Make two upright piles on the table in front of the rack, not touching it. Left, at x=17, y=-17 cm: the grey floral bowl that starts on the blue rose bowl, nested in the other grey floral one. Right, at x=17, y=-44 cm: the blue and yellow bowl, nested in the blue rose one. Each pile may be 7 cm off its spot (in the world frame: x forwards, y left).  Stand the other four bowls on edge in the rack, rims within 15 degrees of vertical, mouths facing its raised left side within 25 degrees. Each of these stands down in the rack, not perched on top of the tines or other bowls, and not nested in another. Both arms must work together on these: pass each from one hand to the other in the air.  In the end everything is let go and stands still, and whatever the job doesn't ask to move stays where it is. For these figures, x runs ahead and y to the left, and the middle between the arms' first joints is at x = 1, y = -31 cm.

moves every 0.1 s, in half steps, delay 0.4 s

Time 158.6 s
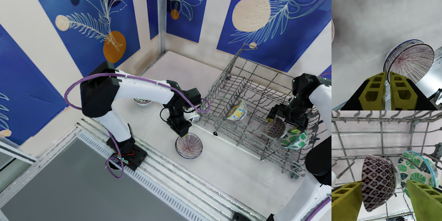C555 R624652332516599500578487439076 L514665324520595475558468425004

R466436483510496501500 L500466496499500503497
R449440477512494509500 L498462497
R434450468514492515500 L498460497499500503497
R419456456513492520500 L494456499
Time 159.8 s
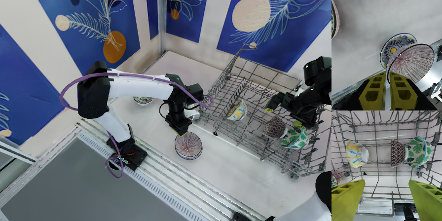C555 R604627326505598521580509440086 L512655322515595473560469426004

R418476454512494523500 L536420494497502472497
R419476460512494523500 L540420497498500471497
R410468457516494526500 L548412499493500462497
R402460455519494528500 L554406500487500456497
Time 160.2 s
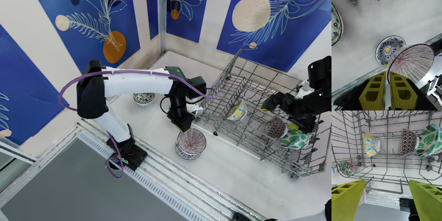C555 R592618319495595531580522444086 L516646321521593471557464426004

R394452453524494528500 L554404500483500449497
R392446458528496530500 L555400506482500443497
R404450470527498528505 L552410508483502442497
R416458478525500525505 L551416511487504440497
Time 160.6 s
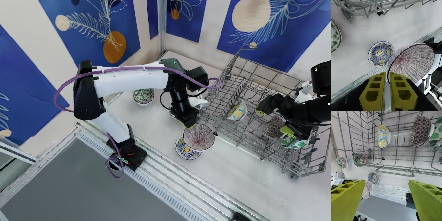C555 R579611312484591539578536448086 L521636320533588467551454427004

R429468487521500520500 L548428510492504444497
R438480491517496516500 L543440509495506449497
R453486496513496511500 L535454507495506458497
R464492499514496508500 L531460509498504462497
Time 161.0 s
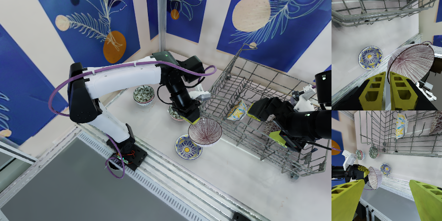C555 R563600303471581551573553457091 L524626320550576459543437435004

R471496502512496504500 L530464510500504465497
R476500503513496502500 L528464511502502468497
R484498508512498500500 L526466512501502471497
R487502510511498498500 L524468513502500473497
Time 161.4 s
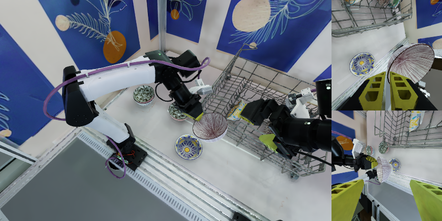C555 R553595299462575554570561463091 L527621319560566455533428438004

R488502512511500498500 L523470514501500476497
R487502510511498498500 L522470512501500476497
R490502511512500497500 L522470512501500476497
R496506512511498495500 L519472512499500463497
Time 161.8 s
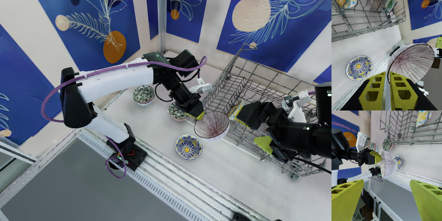C555 R549594296458573554569564466091 L528620319564561453527425439004

R499510514510498494500 L516472511493500450497
R502512518507498493500 L517470513495500454497
R500512519507500493500 L522460512499502461497
R502512518507500493500 L527452514506504468497
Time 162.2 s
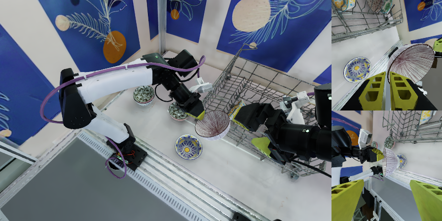C555 R547593295456572554569566469091 L529620319566557452524423441004

R502512518507500493500 L523460514506504475497
R502510518507500493500 L518468515506502480497
R500508516509500495500 L518470515506502480497
R500502512507498496500 L517474513507500481497
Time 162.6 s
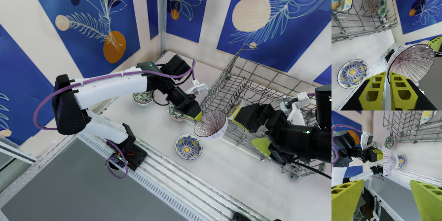C555 R547593294456572554569566469091 L528620319573547450516418445004

R500498507506498499500 L515480509506500487497
R499496503 L509486506505500492497
L505492504
L502496503
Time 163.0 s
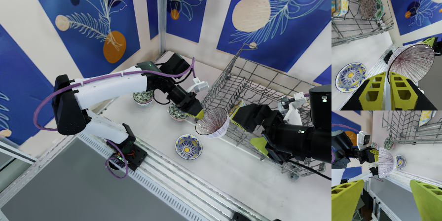C555 R547595296458572556570565469091 L529617320575544450511417445004

L502496503
hold
hold
hold
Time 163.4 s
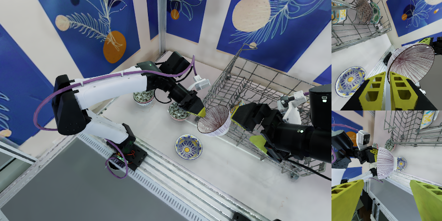C555 R547594297458570557570565471091 L530616320576542451509418444004

hold
hold
L500504500
L500504500
R483510522502502508500 L500504500
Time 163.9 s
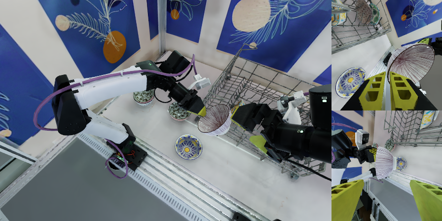C555 R547594297458571557570565471091 L531615320577541451508418443004

R466522544506502517500 L500504500
R467518541505502516500 L500504500
R470514542508502514500 L500504500
R474508542513502513500 L500504500
R470528547509502511500 L500504500
R468534548506502510500
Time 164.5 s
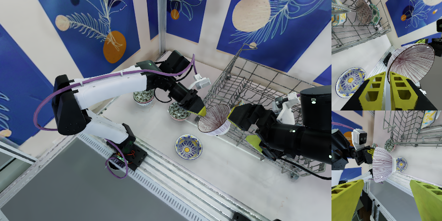C555 R546600300458570557569566470091 L531615320577541451508418443004

R472514538506502510500
R471512537504502507500
R473518533500500504500
R475528532
